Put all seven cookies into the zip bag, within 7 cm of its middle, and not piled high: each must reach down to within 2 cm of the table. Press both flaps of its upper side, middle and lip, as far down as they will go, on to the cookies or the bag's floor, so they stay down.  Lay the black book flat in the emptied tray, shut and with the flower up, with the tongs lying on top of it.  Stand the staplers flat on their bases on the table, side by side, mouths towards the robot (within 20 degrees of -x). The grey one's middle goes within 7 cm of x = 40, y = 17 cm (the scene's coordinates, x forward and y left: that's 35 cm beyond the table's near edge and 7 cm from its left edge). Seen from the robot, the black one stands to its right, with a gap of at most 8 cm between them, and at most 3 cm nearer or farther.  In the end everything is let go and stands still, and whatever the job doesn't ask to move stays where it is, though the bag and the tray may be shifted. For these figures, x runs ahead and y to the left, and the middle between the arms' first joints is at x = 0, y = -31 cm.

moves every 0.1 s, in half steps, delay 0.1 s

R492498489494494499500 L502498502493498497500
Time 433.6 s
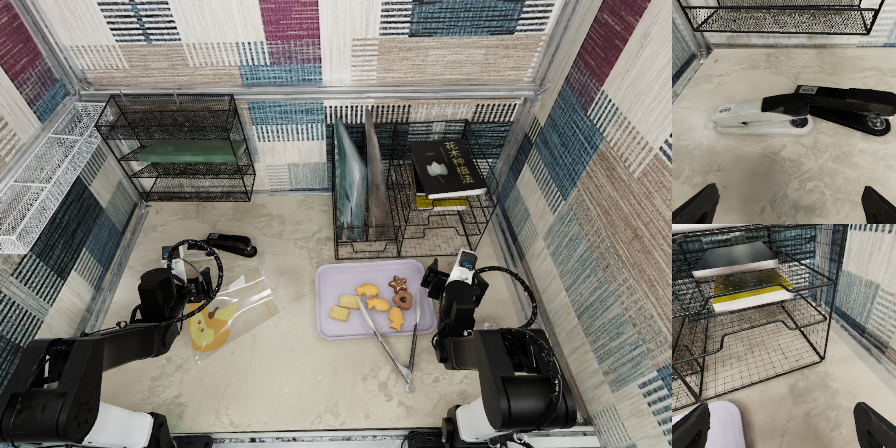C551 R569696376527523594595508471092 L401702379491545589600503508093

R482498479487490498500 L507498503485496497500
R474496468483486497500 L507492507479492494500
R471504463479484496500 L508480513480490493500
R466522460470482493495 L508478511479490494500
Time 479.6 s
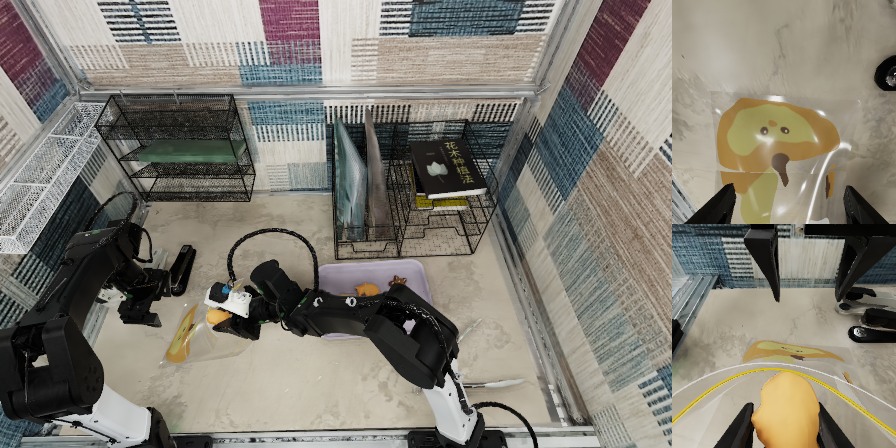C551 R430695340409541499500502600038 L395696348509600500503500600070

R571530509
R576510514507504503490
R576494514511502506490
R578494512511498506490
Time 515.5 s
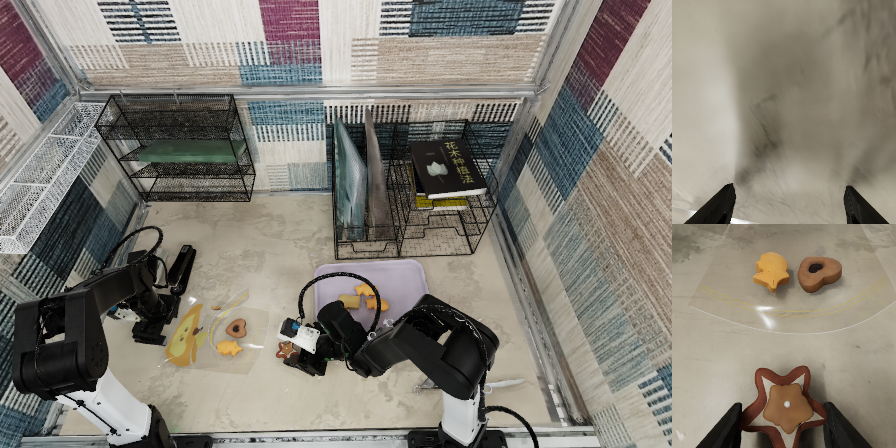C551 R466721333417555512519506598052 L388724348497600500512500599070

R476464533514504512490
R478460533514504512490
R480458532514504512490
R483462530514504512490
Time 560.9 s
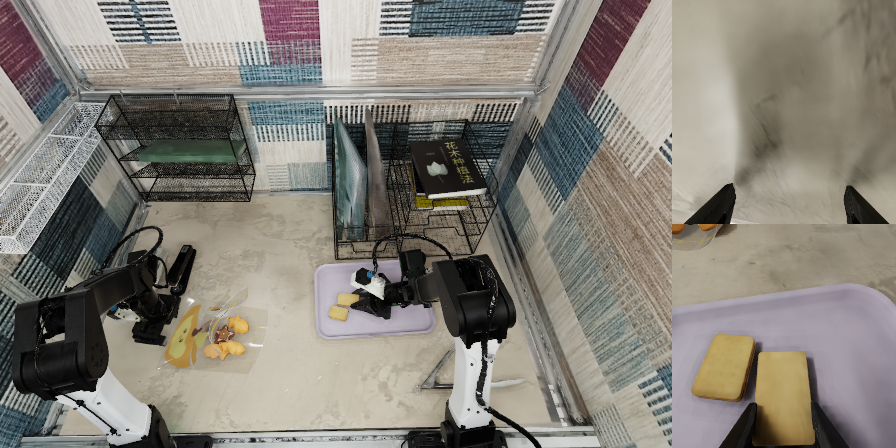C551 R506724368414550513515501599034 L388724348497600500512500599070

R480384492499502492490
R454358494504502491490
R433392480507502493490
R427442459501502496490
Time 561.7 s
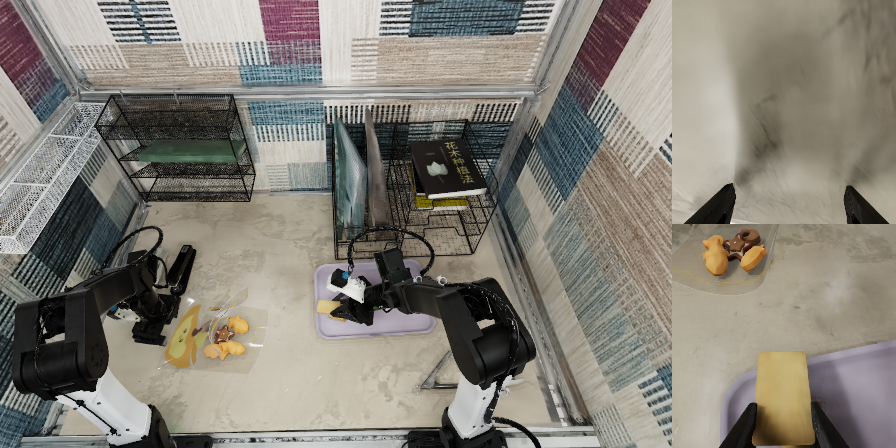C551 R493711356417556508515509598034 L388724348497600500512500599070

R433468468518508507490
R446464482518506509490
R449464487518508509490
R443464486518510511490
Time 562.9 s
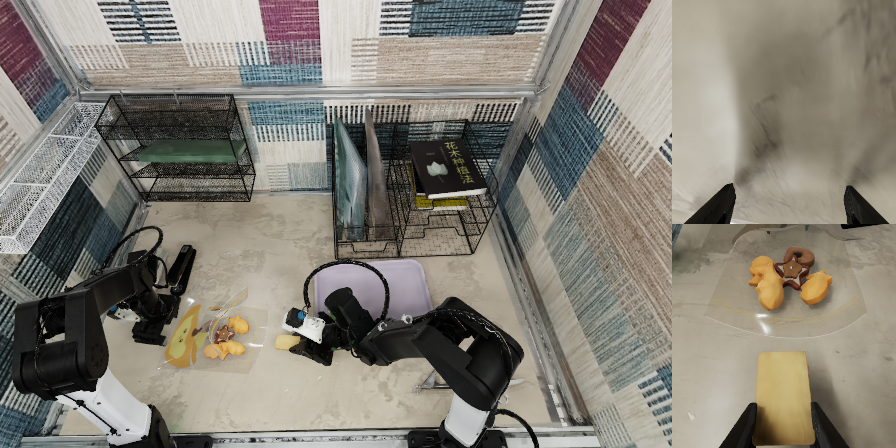C551 R469713335416553511516505599034 L388724348497600500512500599070

R477494521512508508490
R475500519510506508490
R472492515512504508490
R473482517512504510490
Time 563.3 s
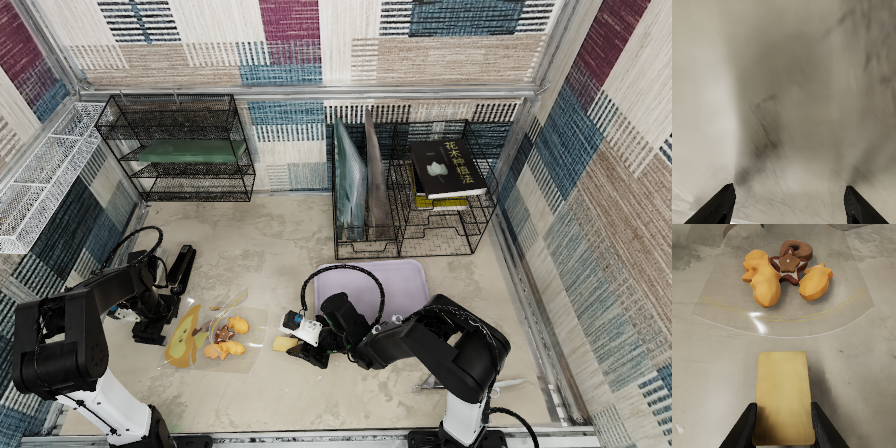C551 R468718335417555512518506598034 L388724348497600500512500599070

R471476518514504512490
R469474520515502514490
R469476520514502512490
R470472522514502512490
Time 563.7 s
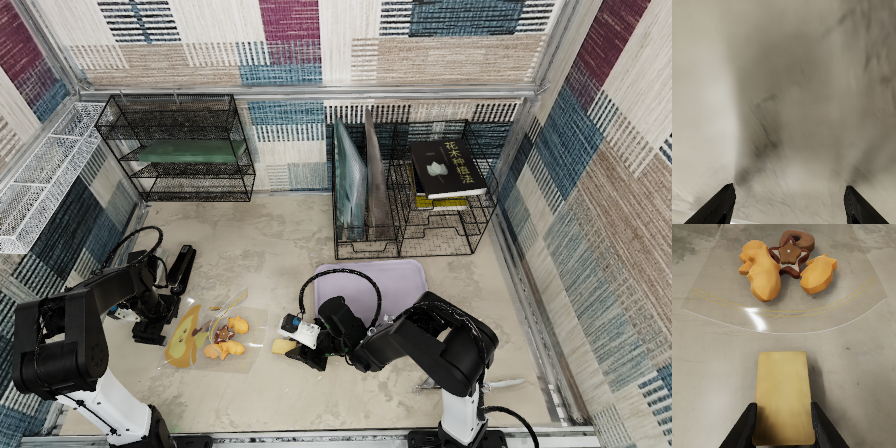C551 R467721335418555512518506598034 L388724348497600500512500599070

R471464522515502514490
R473458521515502514490
R475458519514502512490
R477460519514502512490
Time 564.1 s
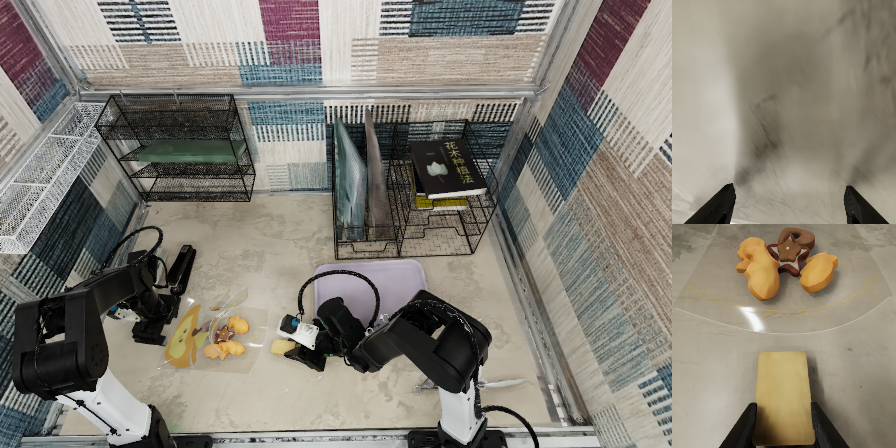C551 R466721335417555512518506598034 L388724348497600500512500599070

R477460519514502512490
R481464516512502510490
R488472512508502509490
R493480507505502505490
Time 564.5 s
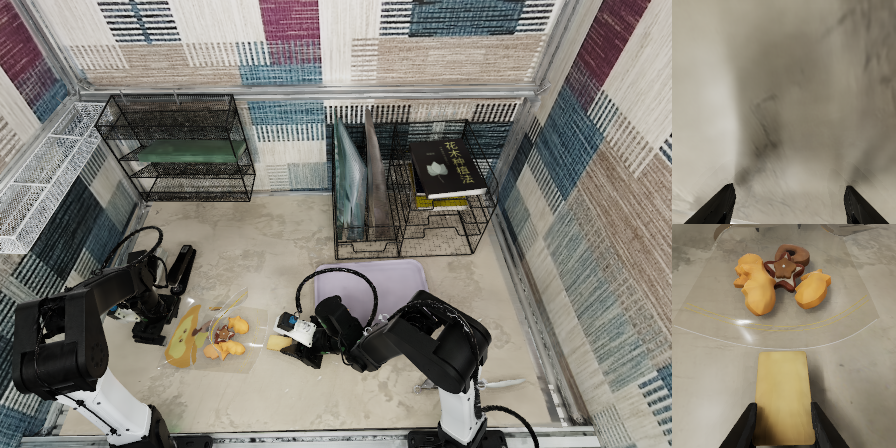C551 R463718337415551515519502598034 L388724348497600500512500599070

R496486503
R498490500
R500490500
R500492500
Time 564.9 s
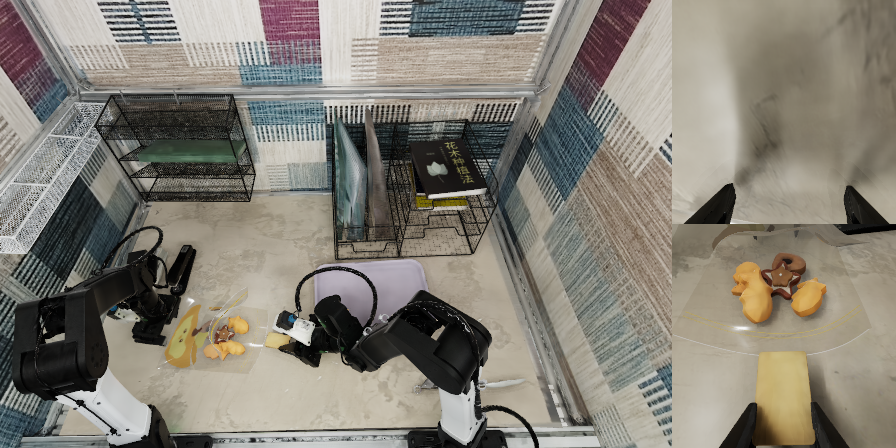C551 R463717337415550516519501598034 L388724348497600500512500599070

hold
hold
R502504498
R502504498
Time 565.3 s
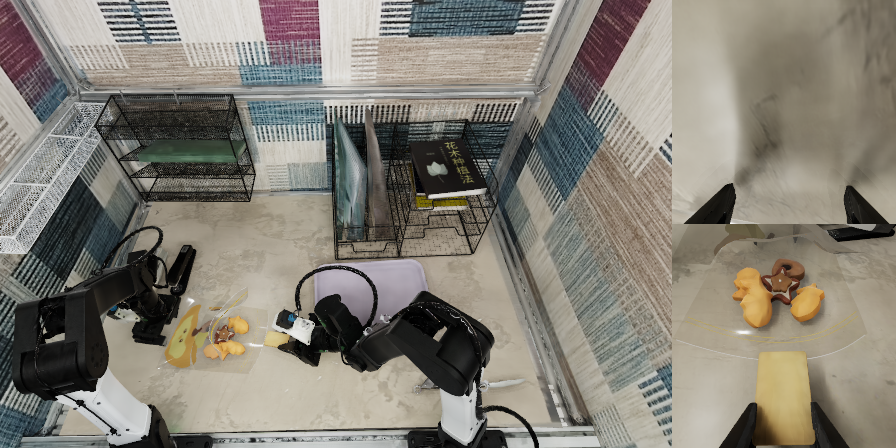C551 R463716338415549517520501598034 L388724348497600500512500599070

R502504500
R502504500
R502504500
R502504498
R502504498
R502504498
R478520504500498498490
R457536510499496496490
R440546515
R438552516
R451540511
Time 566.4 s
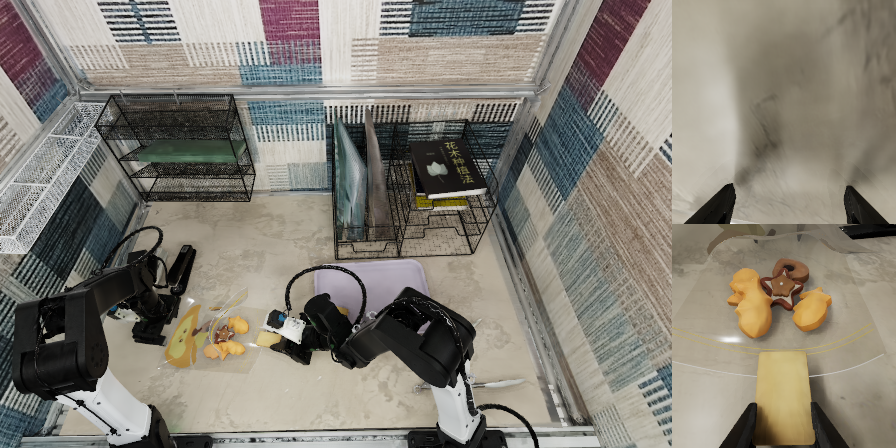C551 R455720339415551514517501599034 L388724348497600500512500599070

R459528510
R465520509
R465518511
R465520511
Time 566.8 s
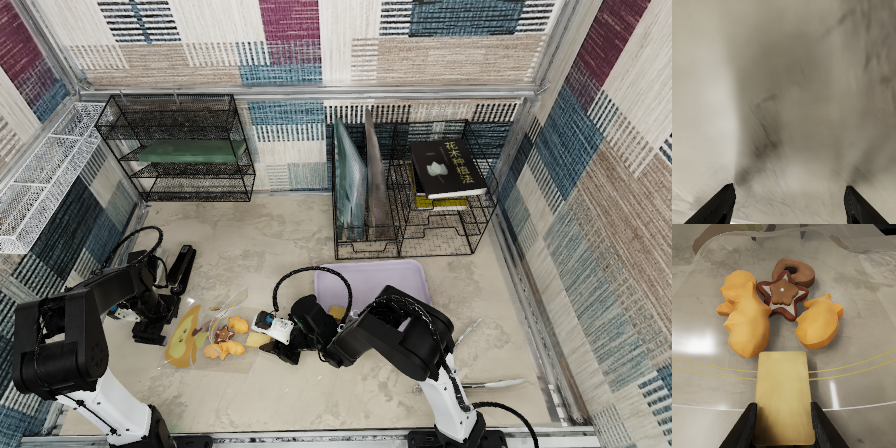C551 R449722340415550514517500599034 L388724348497600500512500599070

R465522509
R461522507
R456524506497502494490
R454528506495502493490
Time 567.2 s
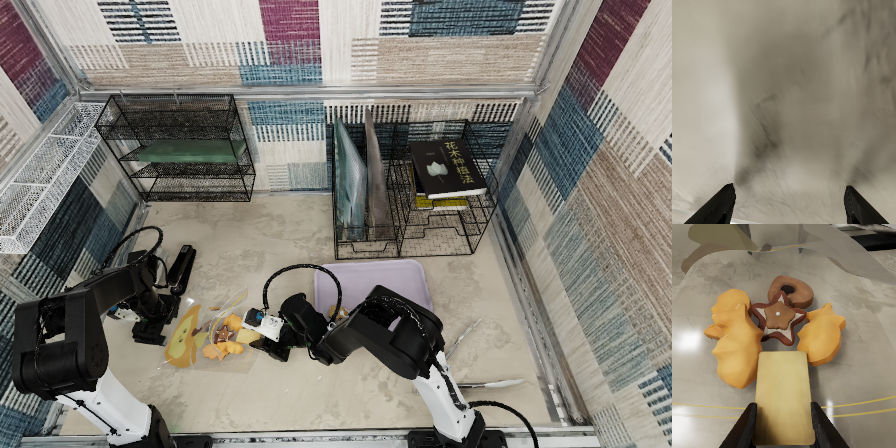C551 R442721342414548515517499599034 L388724348497600500512500599070

R454530506494502491490
R472536503494502491490
R491540498494502489490
R505544495494502489514
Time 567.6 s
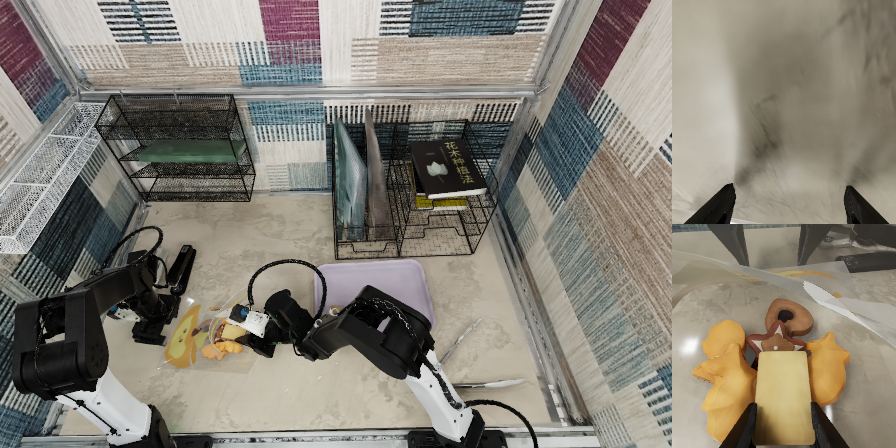C551 R435719344413547516517499599034 L388724348497600500512500599070

R507544493494502489511
R507544493494500489510
R506544491494500489500
R507538493494500491500
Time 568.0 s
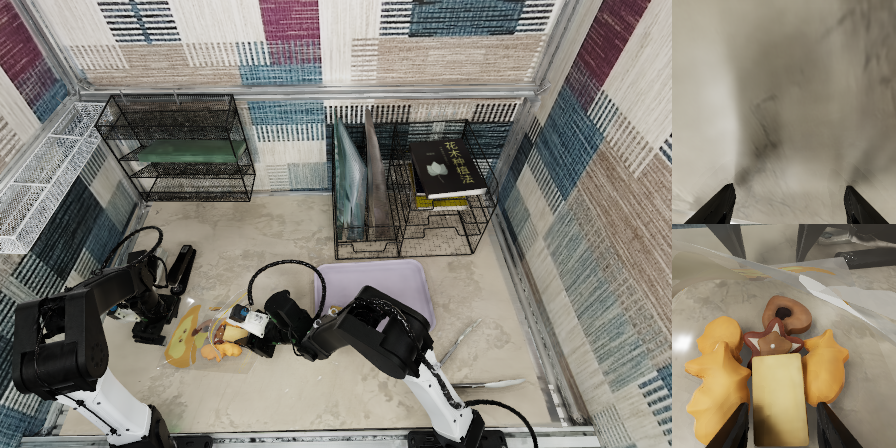C551 R436722344414549516518499598044 L388724349497600500512500599070

R505524493495500493500
R519490492
R537466491
R565454486497502493500
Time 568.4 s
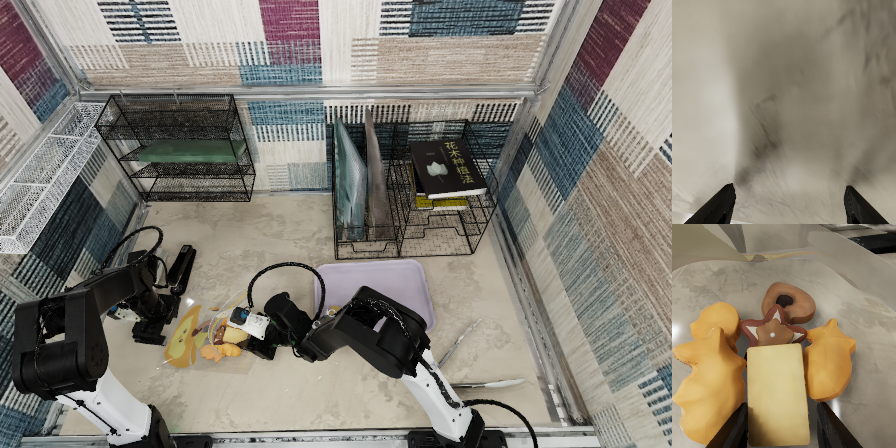C551 R438723342416552515518501598044 L388724349497600500512500599070

R585444484496502491500
R586432490501504494500
R559438501
R563444498504502499500
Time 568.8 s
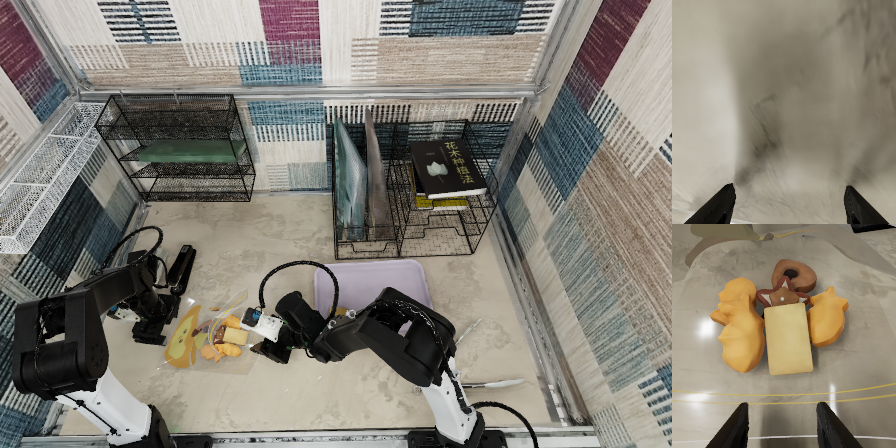C551 R448717340419557515520503598044 L388724349497600500512500599070

R571452497503502495500
R588450492503502493500
R567448500
R567454510504500497500
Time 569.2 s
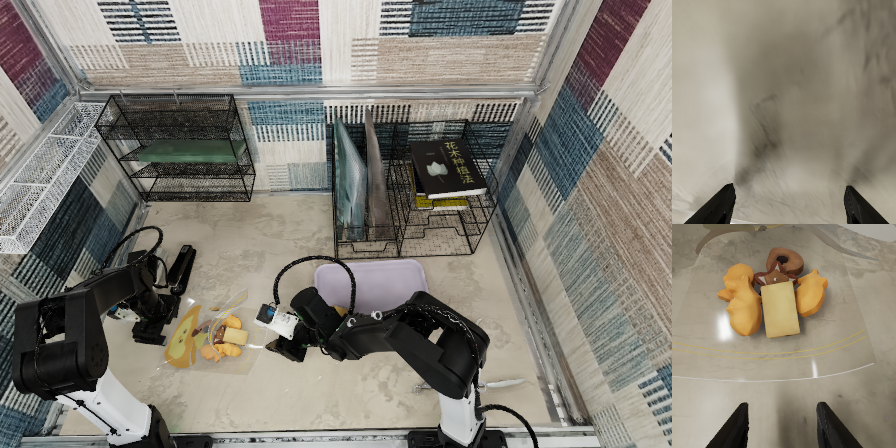C551 R459712339422561517524503597044 L388724349497600500512500599070

R574468517501498496500
R591474520500500492500
R569476511
R565474510503496495500
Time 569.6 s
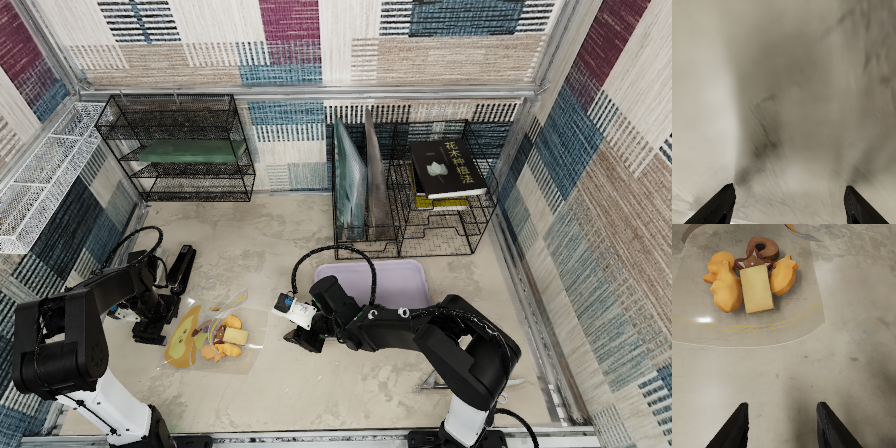C551 R471710344427565519528503596044 L388724349497600500512500599070

R568478516501494496500
R582478523501496494500
R567476522
R562474517504494497500
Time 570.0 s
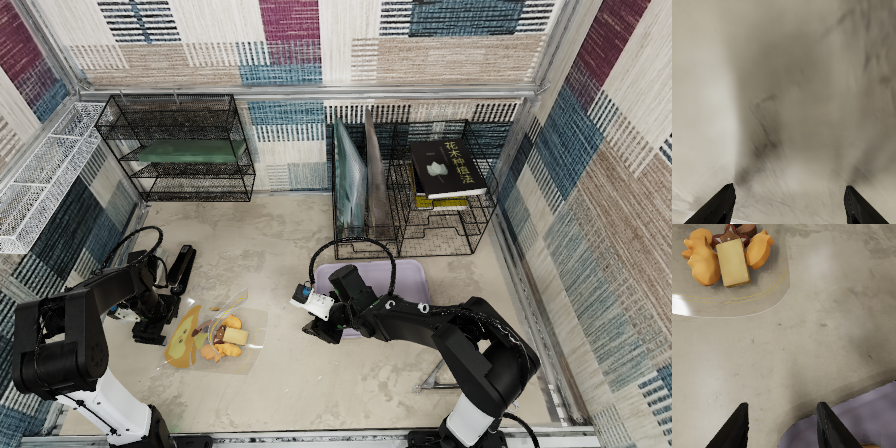C551 R482710349431569520531504595044 L388724349497600500512500599070

R563470519504492497500
R573466529504494497500
R556460528508496500500
R553458525508494500506
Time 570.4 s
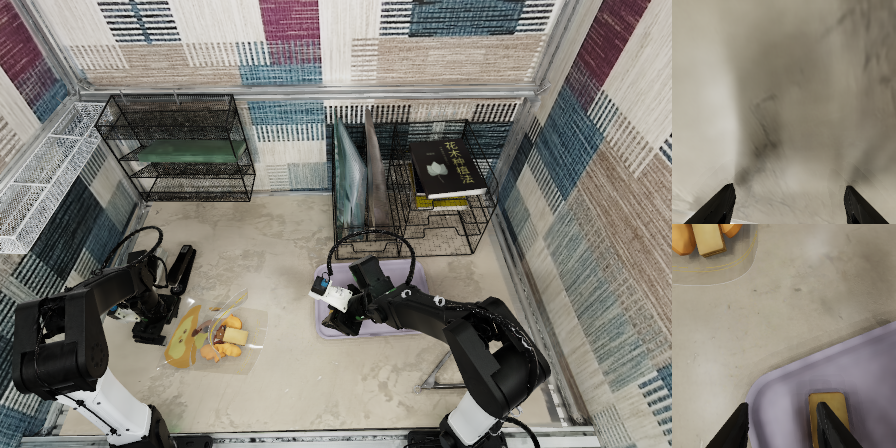C551 R493710353435573519533505594044 L388724349497600500512500599070

R553462521508492500506
R555460524506492501500
R554462527506494501500
R533466512507492503500
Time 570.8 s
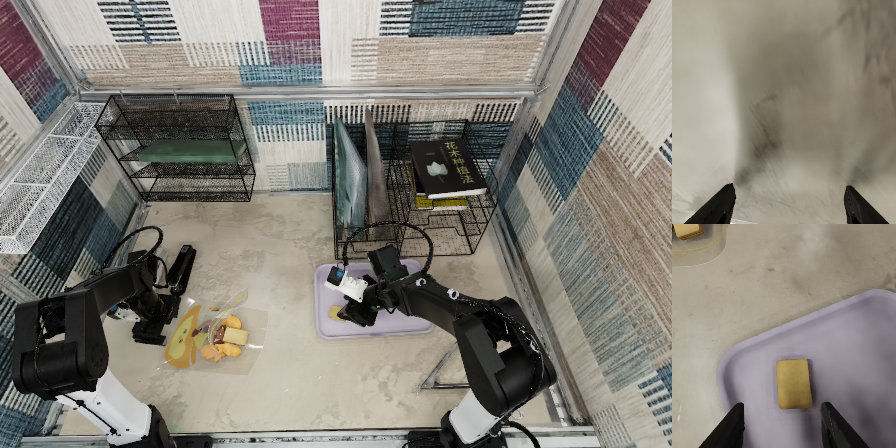C551 R503708358437576519533504594050 L388724349497600500512500599070

R513484502507492503500
R502498498507492505500
R500504500507494505500
R498510502505494505500
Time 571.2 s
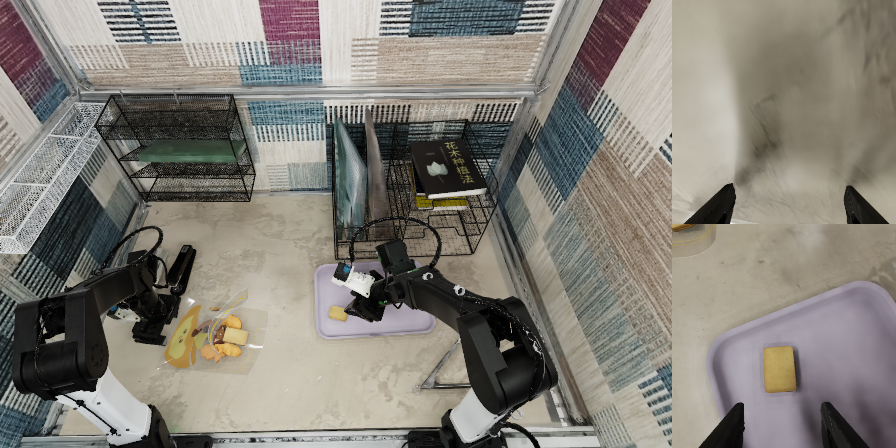C551 R504708358438576519532503595050 L388724349497600500512500599070

R500514500505494505500
R500514500505496505500
R500512500505496507500
R498510500505496507500
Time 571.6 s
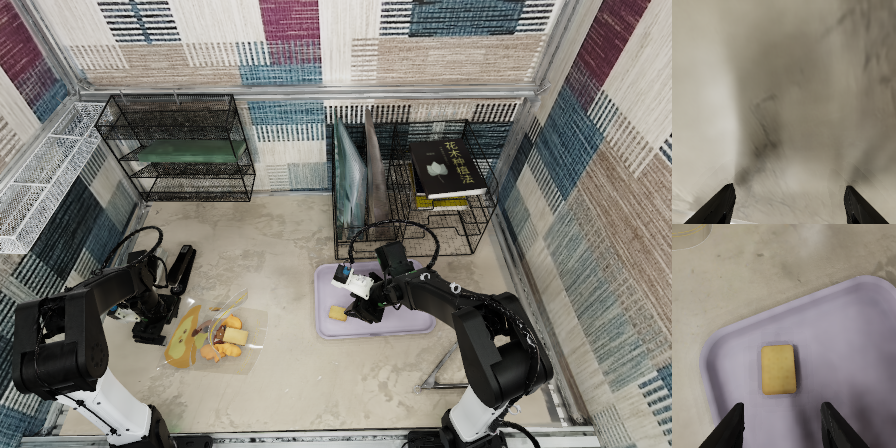C551 R504711358438576519532503595050 L388724349497600500512500599070

R498506502505496507500
R498500500505496507500
R498494500505496507500
R500494498505496507500
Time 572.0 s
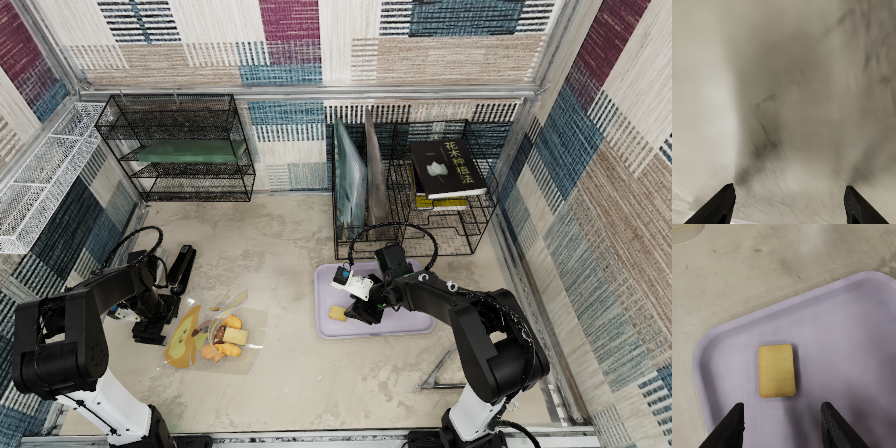C551 R504713359438576519532502595050 L388724349497600500512500599070

R499494496505496507500
R499494496503496506500
R499492496503496506500
R498490502505498505500
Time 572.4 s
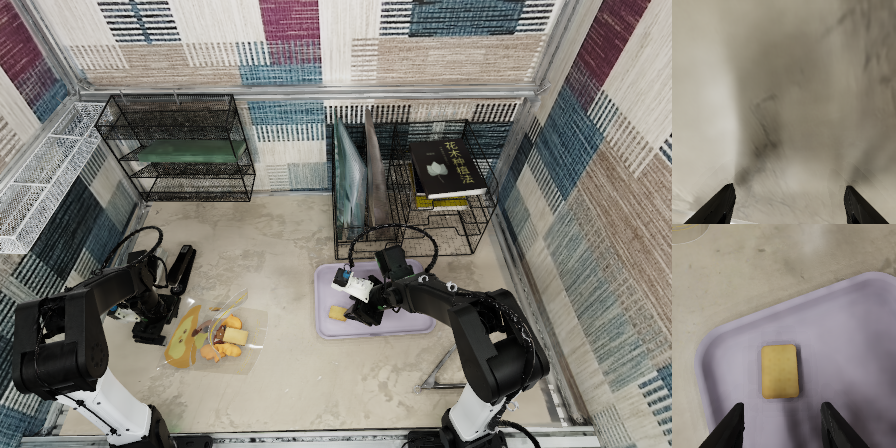C551 R503713358436575518530503595050 L388724349497600500512500599070

R500490502
R500492502
R500490502
R500492502
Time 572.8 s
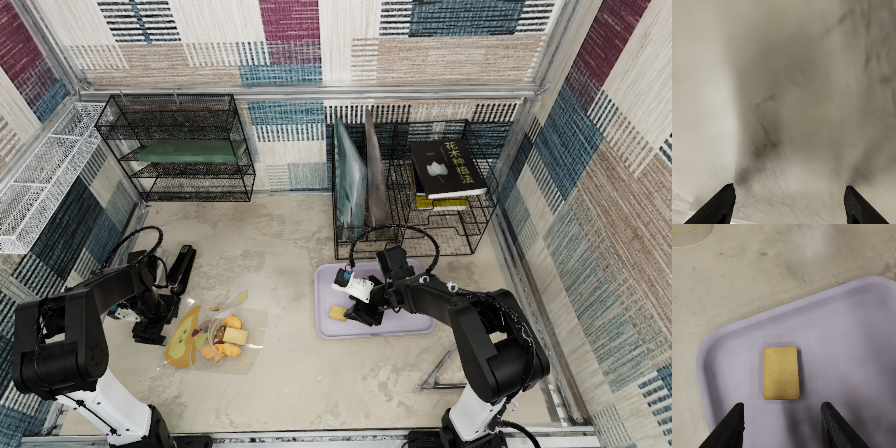C551 R503713358435574518530502595050 L388724349497600500512500599070

R500494502
hold
hold
hold
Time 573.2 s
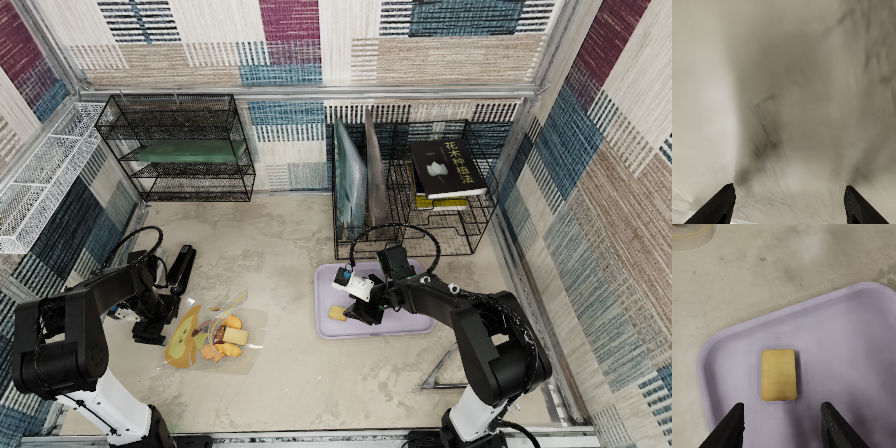C551 R503712358435573519530501595050 L388724349497600500512500599070

R494516501500500502500
R486532503501500508500
R478544504502500510500
R473554507500500512500
R476554511500502512500
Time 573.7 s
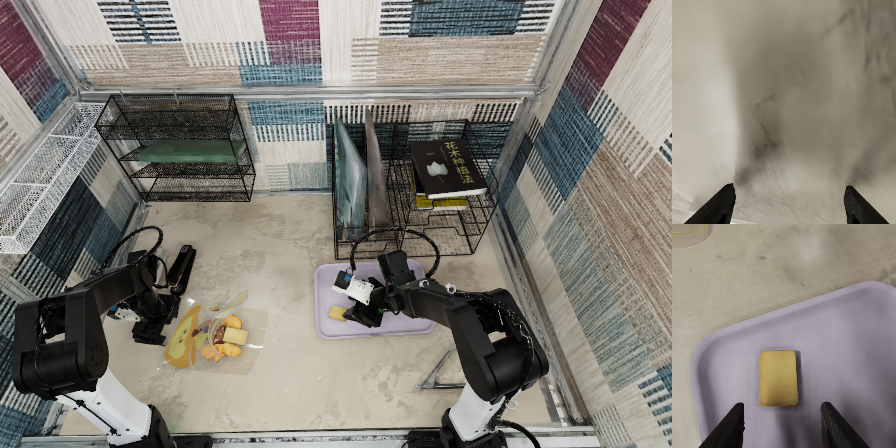C551 R502717359433571521530501595050 L388724348497600500512500599070

R474548511502500512500
R477540508502500510500
R479538506502500510500
R484526503501500506500
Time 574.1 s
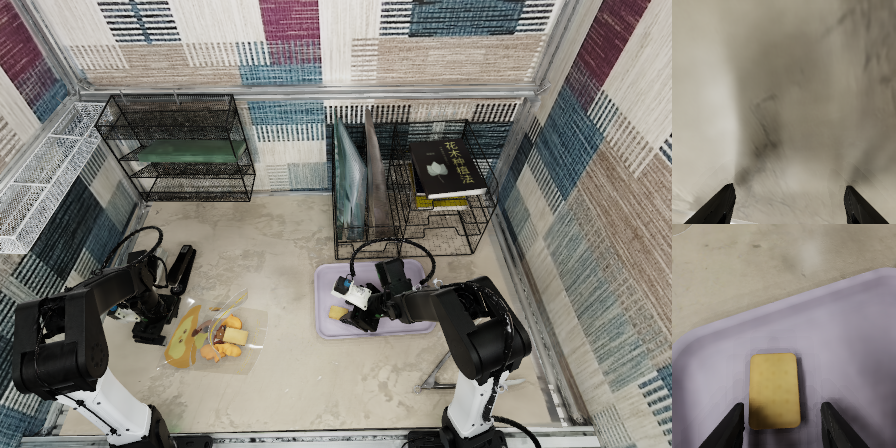C551 R500723360430568522530500595050 L388724348497600500512500599070

R488518500
R488510500
R491514496
R491516494494500501460
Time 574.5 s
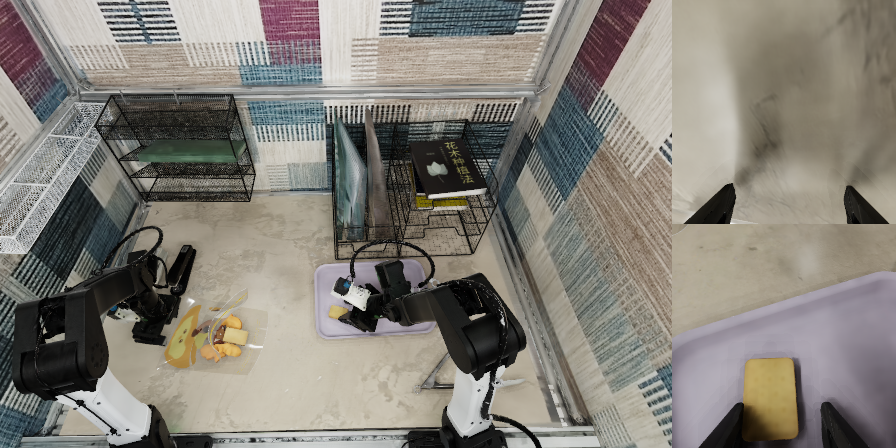C551 R500724361429566524530499595050 L388724348497600500512500599070

R493516493494500501460
R495514493494500501467
R499516492494500499467
R500516492493500497467
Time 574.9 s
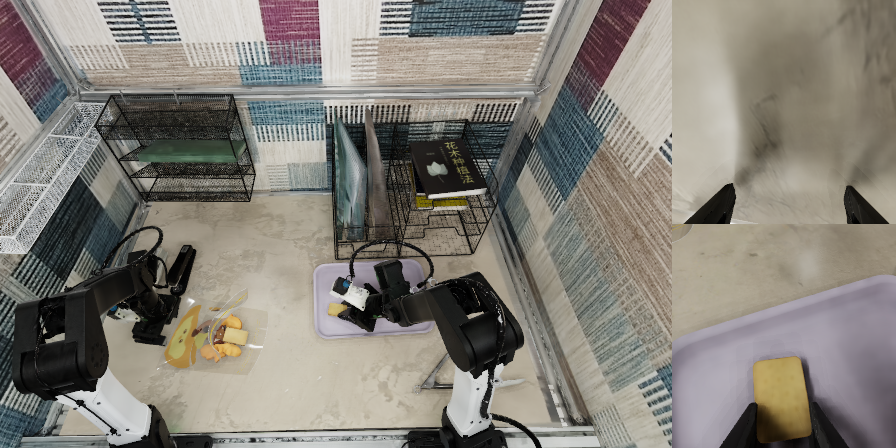C551 R498724361427564523530500595033 L388724348497600500512500599070

R502468491493500495490
R504422491495500495490
R482388489495498493490
R459364498501496494490
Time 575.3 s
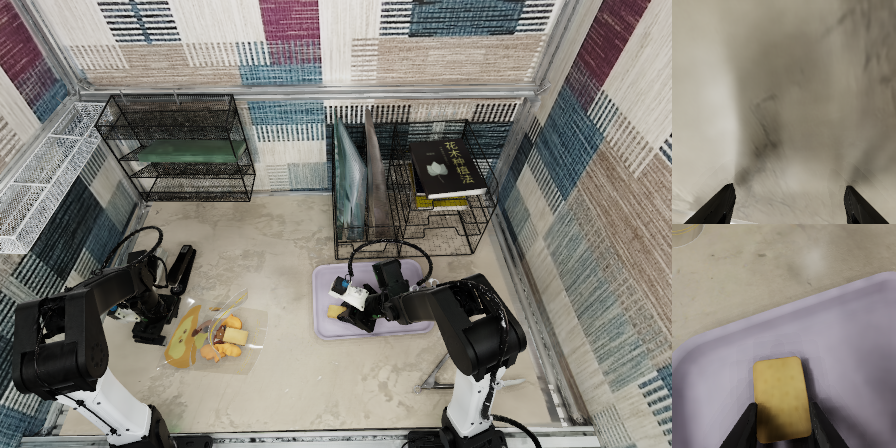C551 R498719358428567519529504596033 L388724348497600500512500599070

R440398485506494501490
R440446464503496507490
R447486447502498512490
R444492451505500517490
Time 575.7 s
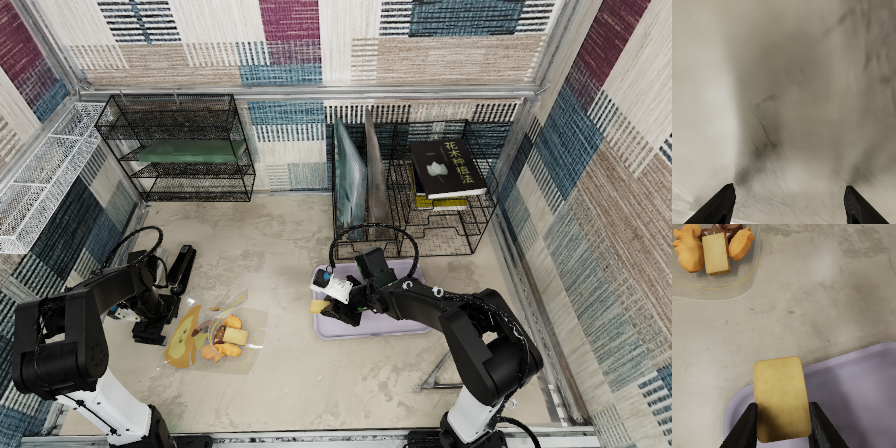C551 R487710351426566513522506597033 L388724348497600500512500599070

R436478465514500522490
R429464477519502527490
R447458500521504525490
R447462500519506525490
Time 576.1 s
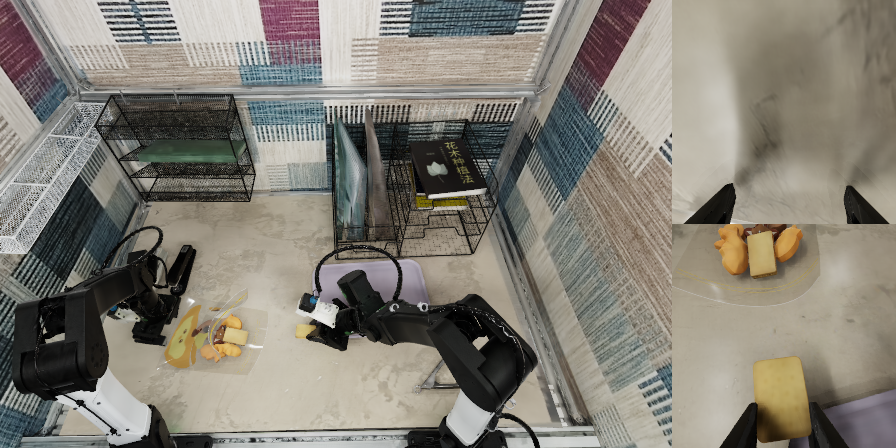C551 R477713340422562509517507598033 L388724348497600500512500599070

R445468498517506525490
R441476487517502523490
R447476488514502522490
R457478510516506519490
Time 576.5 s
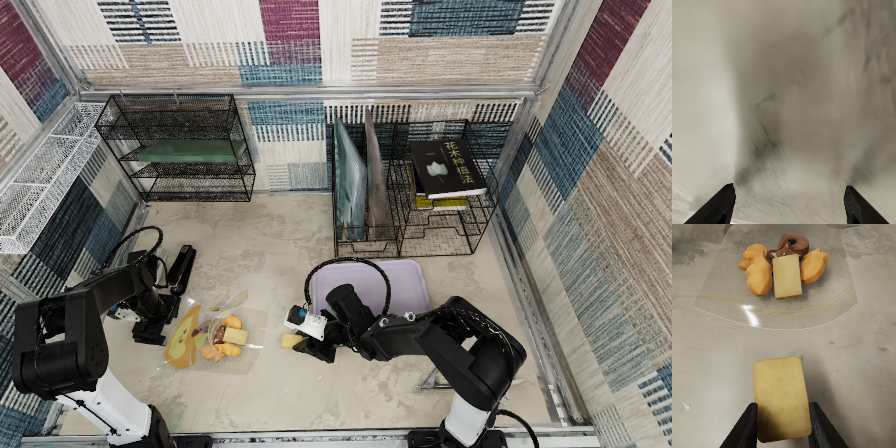C551 R470714334418556508514506599033 L388724348497600500512500599070

R466480527515508515490
R473486531513508514490
R477484531512508512490
R475478531514506512490
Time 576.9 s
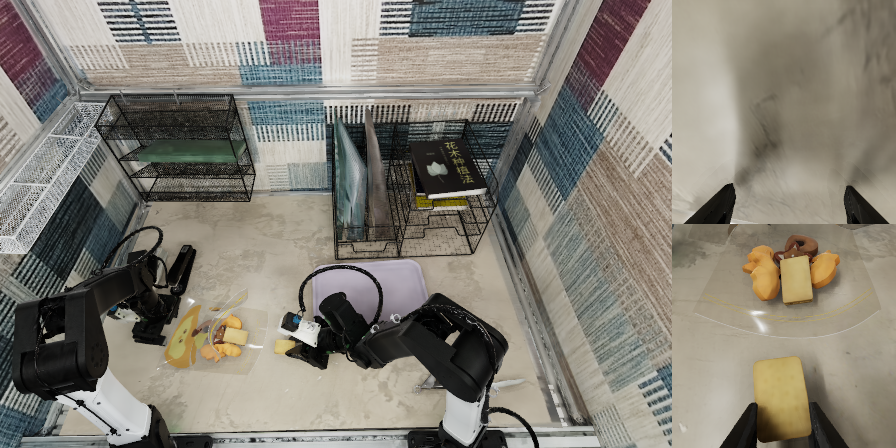C551 R467718334417555509515507599033 L388724348497600500512500599070

R475474529514506512490
R475474531514506512490
R473474531515506514490
R476470533515506514490
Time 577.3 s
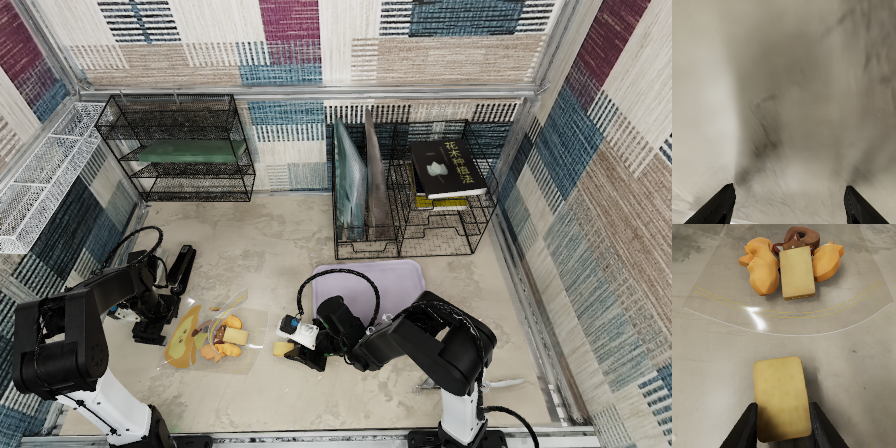C551 R466721334417555510516506599033 L388724348497600500512500599070

R478462533515504514490
R480456532515504514490
R480456532515504514490
R481458530514504512490
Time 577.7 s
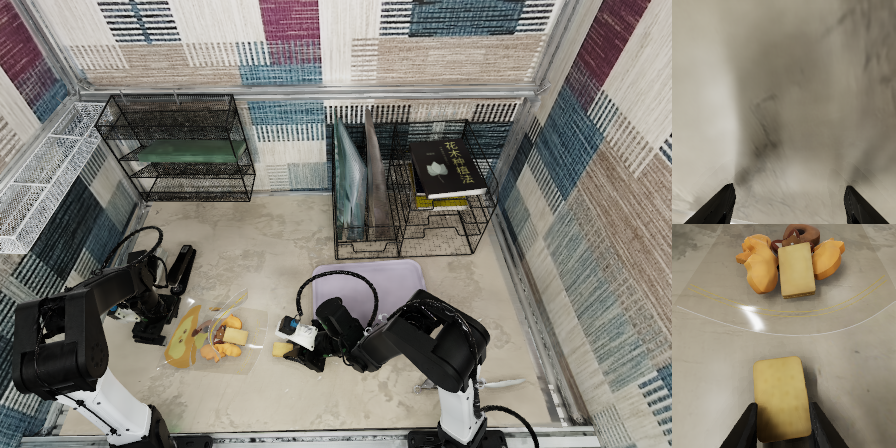C551 R465721334417555510516506599033 L388724348497600500512500599070

R481458530514504512490
R484464525512504510490
R491472518509504506490
R498482511505502505490
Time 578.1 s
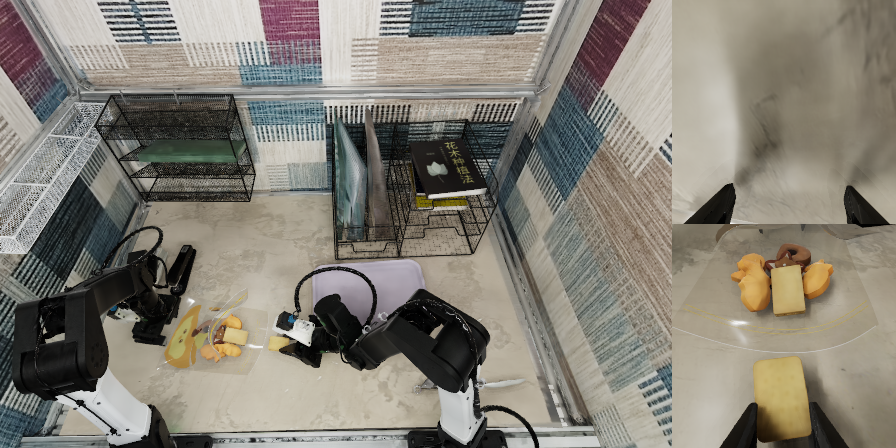C551 R463718337415551513517502599033 L388724348497600500512500599070

R499488506
R499488506
R500490502
R500492500
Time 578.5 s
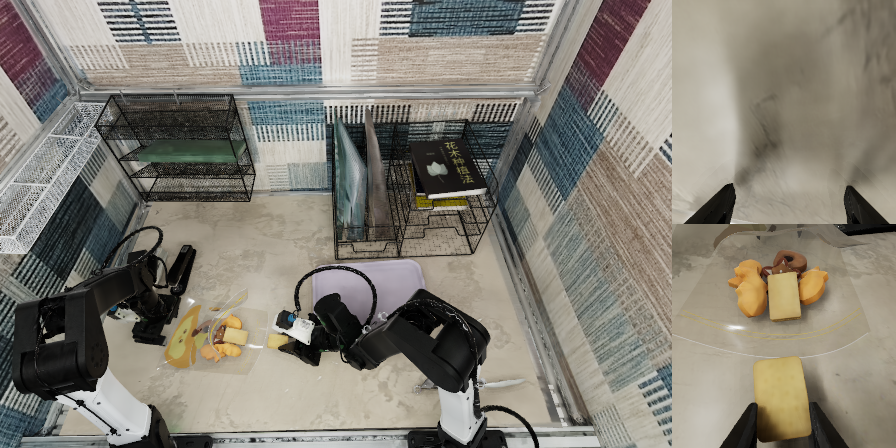C551 R463717338415550514517501598033 L388724348497600500512500599070

R500494498
hold
hold
hold
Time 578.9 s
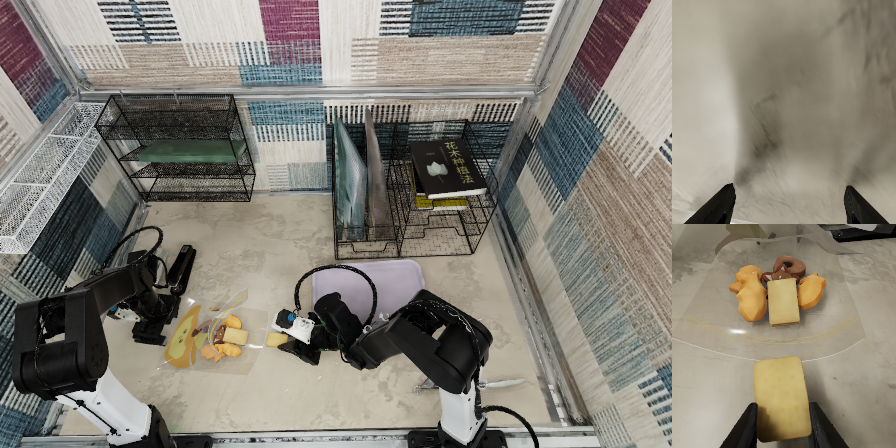C551 R461715338414548515517500599033 L388724348497600500512500599070

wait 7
R471504507506500501490
R444506515513500506490
R446506518513502506490
R439514520515504505490
R433516525519506505490
R444514525517506505490
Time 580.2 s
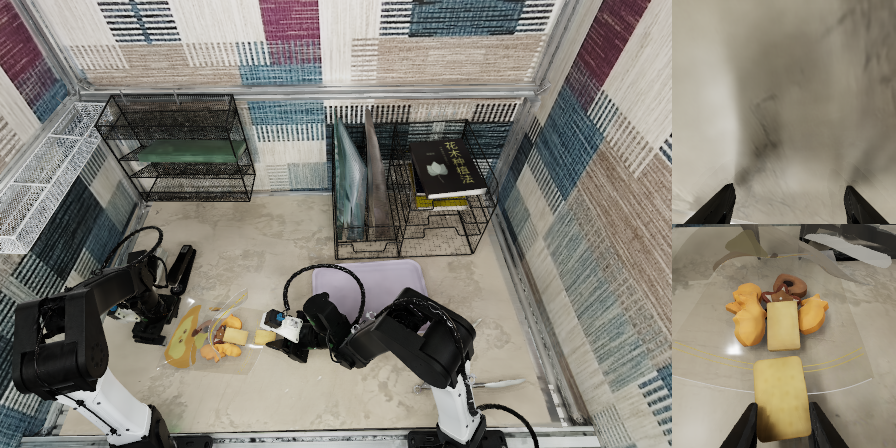C551 R453715340412544517516495599033 L388724348497600500512500599070

R449512520513506502490
R455514519508506500490
R447514520506504499490
R446522516504504497490
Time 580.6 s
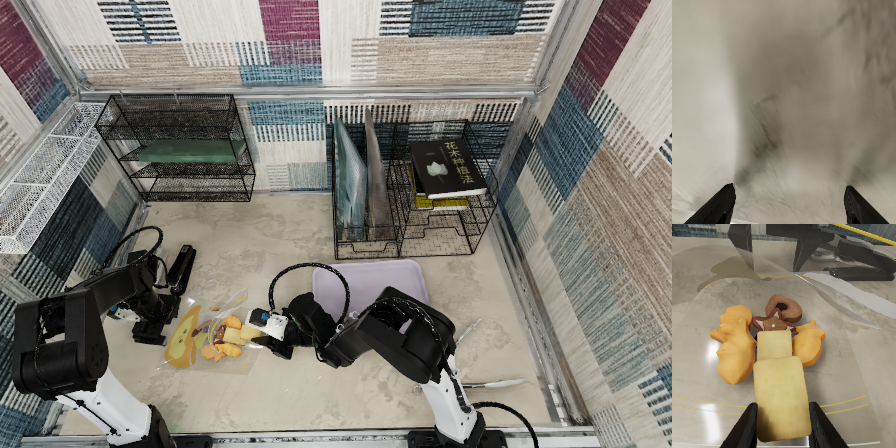C551 R444714343410540519517490598033 L388724348497600500512500599070

R459534510501504494490
R471544506499506492490
R484556503496506491490
R494558501496506491490
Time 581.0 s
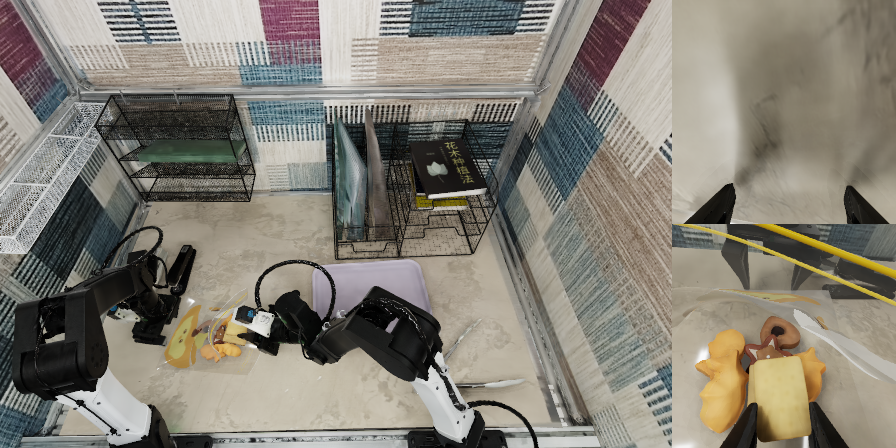C551 R437714344410539520517488598033 L388724348497600500512500599070

R498550502497504493490
R498536502499504494490
R496524503
R496522503
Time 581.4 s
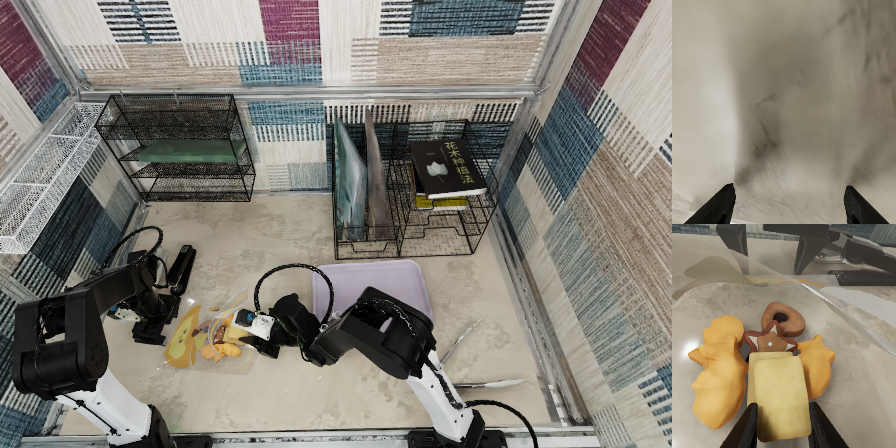C551 R438718344411541520517489598033 L388724348497600500512500599070

R496522503500504498514
R496520503500504498511
R496518501500504498510
R498512500
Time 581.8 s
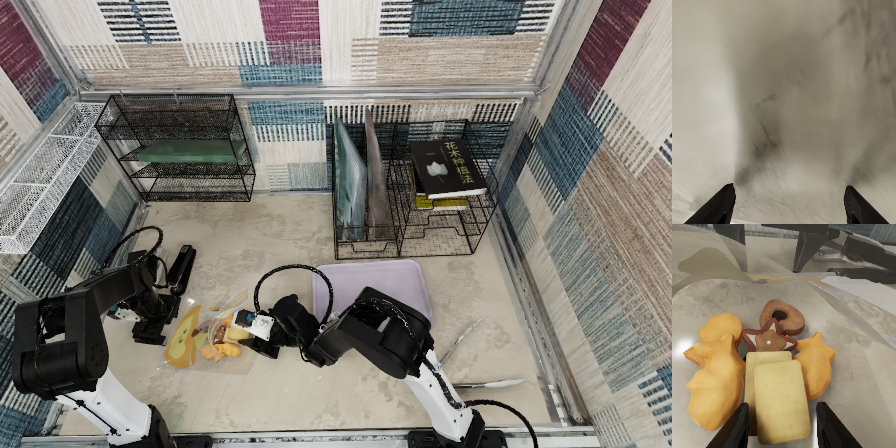C551 R438720344412542521518489598044 L388724348497600500512500599070

R498504500
hold
R514484497
R528464495
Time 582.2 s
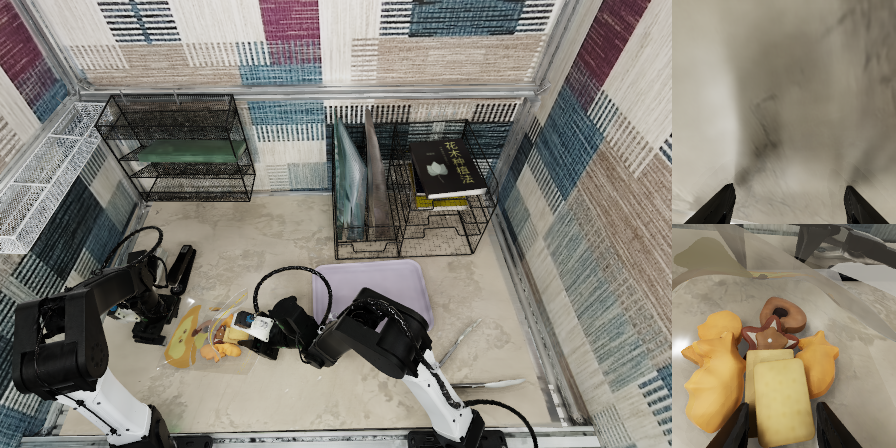C551 R437720344411541521518489598044 L388724348497600500512500599070

R553452490498508498500
R577440488498514498500
R584436490496520499500
R588444492496524499500
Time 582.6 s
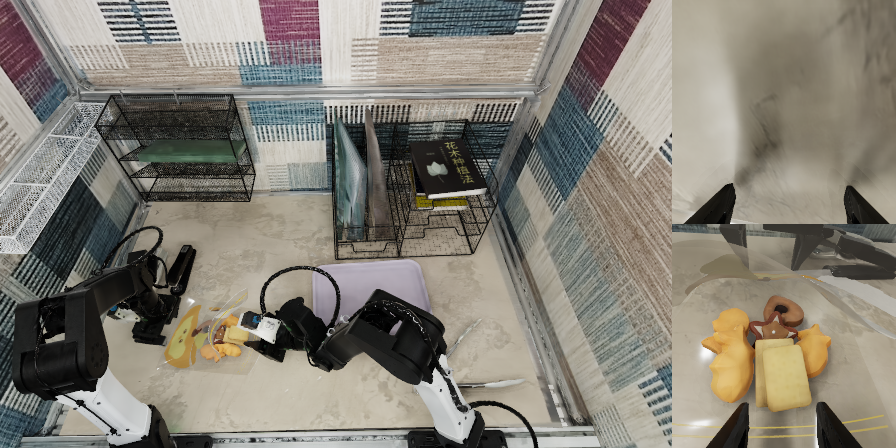C551 R445713341412542524522489597044 L388724348497600500512500599070

R593458495493526497500
R599466494491528496500
R581476499493522495500
R579472508493524495500 L498472500500500500485
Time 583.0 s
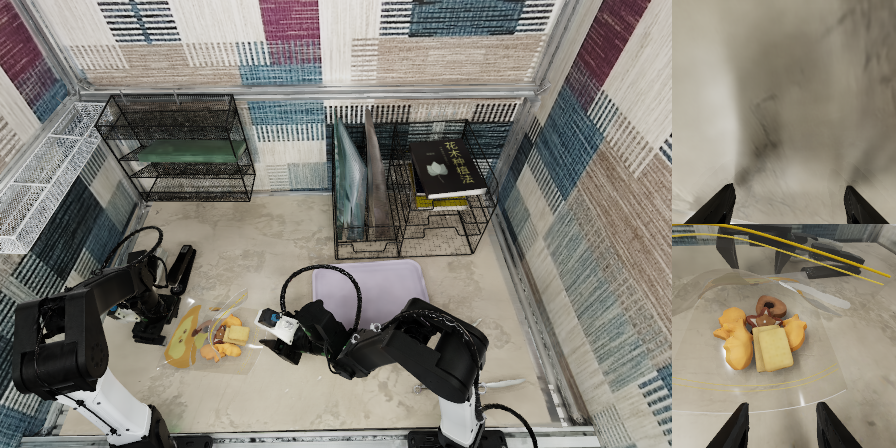C551 R457706339415542533533491594044 L388724348497600500512500599070

R584472515493524495500 L496446501500500500485
R597470518491528494500 L494420503502500500491
R582478513491522494500 L495424507
R578482516491522494507 L506436501505508503491
